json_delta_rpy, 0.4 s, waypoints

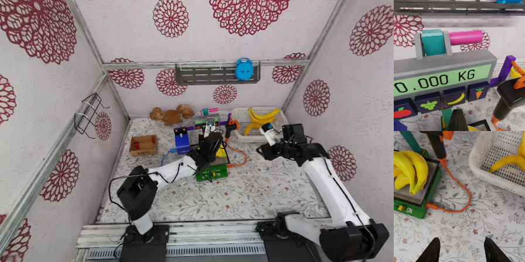R 298 -245 238, 58 27 -77, 41 -91 -1, 49. L 402 -3 264, 97 -12 -22, -12 -99 1, 0. Camera -121 67 881, 64 -1 -77, -3 -100 -2

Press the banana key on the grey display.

{"right": {"position": {"x": 0.1, "y": -0.6, "z": 2.8}, "rotation": {"roll": 0.0, "pitch": -0.8, "yaw": -0.5}, "grip": 0.54}, "left": {"position": {"x": 1.6, "y": -0.7, "z": 0.9}, "rotation": {"roll": 0.3, "pitch": -0.2, "yaw": 0.3}}}
